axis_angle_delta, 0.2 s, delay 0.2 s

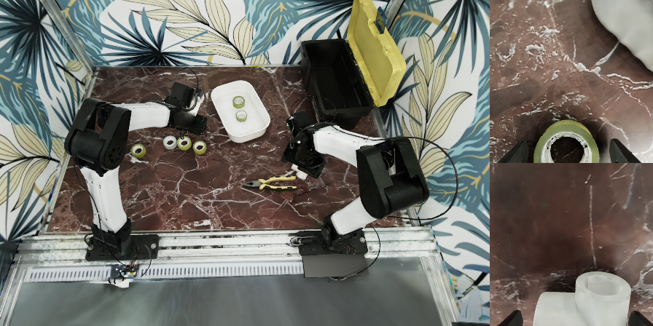R 247 -240 27, 16 -6 -99, -52 -86 -3, 79. L 435 117 20, 48 -21 -85, -40 -92 0, 64. Camera -174 -34 842, 47 -2 -88, -3 -100 1

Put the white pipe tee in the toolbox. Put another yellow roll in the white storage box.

right position: -0.2 -0.2 -0.4; rotation: -0.31 0.58 -0.75 0.8; gripper: 8.0
left position: 0.0 0.0 -0.1; rotation: 0.13 -0.94 -0.31 0.2; gripper: 6.4
